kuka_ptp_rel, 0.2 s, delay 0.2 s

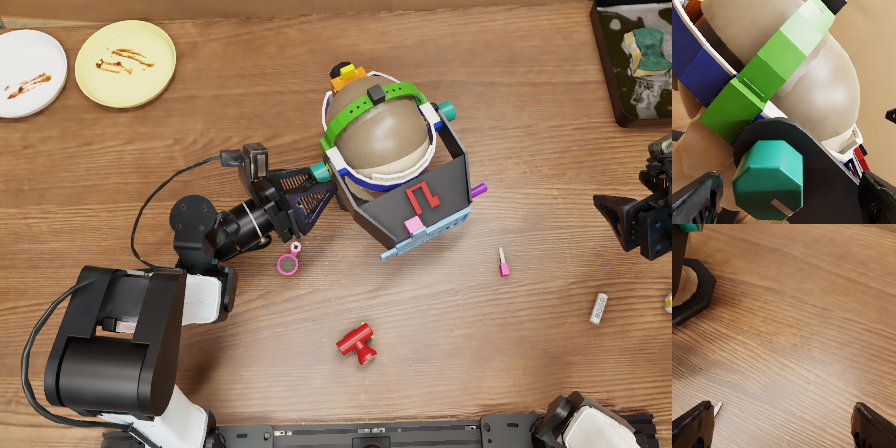R joints -35 70 60 -51 -42 -49, 296 -320 221, 69 33 -65, 43 -90 0, 65. L joints -7 103 26 74 52 -41, 352 68 160, 51 -86 -1, -63 -38 68, 66. Camera 36 34 888, 33 1 -94, -3 -100 -3

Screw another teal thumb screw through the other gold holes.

R: GRIP(65.8)
L: PTP_REL {A1 0.00, A2 -0.15, A3 -0.07, A4 -0.44, A5 -0.14, A6 -10.93}
L: GRIP(66.5)
